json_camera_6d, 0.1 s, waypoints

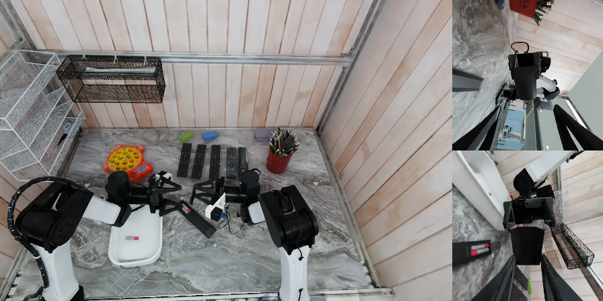R -96 140 856, -100 -7 4, 4 -86 -51, 40. L -156 153 824, 100 5 0, 4 -82 -57, 81. Camera 879, 3 -64 -77
{"right": {"position": [-0.096, 0.140, 0.856], "rotation": [-0.072, 0.504, -0.861, 0.036, -0.861, -0.507], "gripper": 0.040}, "left": {"position": [-0.156, 0.153, 0.824], "rotation": [0.024, -0.573, 0.819, 0.039, -0.819, -0.573], "gripper": 0.081}}

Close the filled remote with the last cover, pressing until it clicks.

{"right": {"position": [-0.101, 0.136, 0.845], "rotation": [-0.028, 0.576, -0.817, 0.044, -0.816, -0.577], "gripper": 0.034}, "left": {"position": [-0.156, 0.152, 0.824], "rotation": [0.019, -0.573, 0.819, 0.045, -0.818, -0.574], "gripper": 0.082}}
